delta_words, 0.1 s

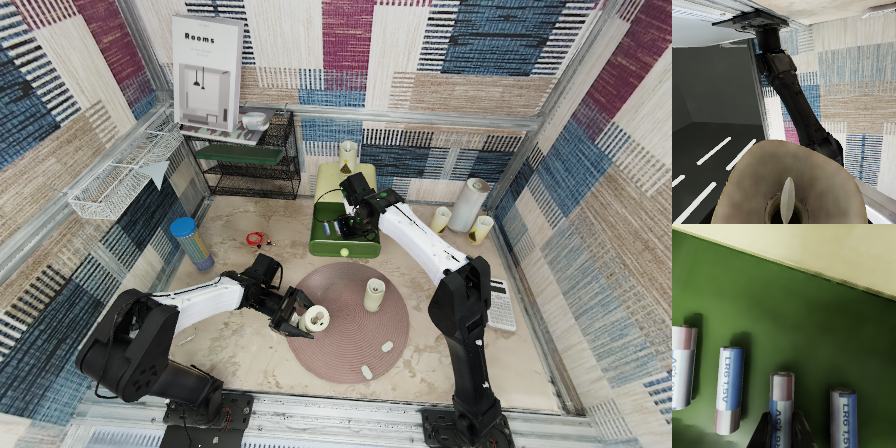R 51 642 543, -19 87 45, 96 6 29, 13. L -42 652 265, 92 7 -39, 39 -13 91, 52. Camera 817, 1 75 66, 100 -1 0

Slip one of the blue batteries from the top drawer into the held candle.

R right 6 up 12 near 8 tipnear 1 tipright 1 close 13 L right 0 close 41
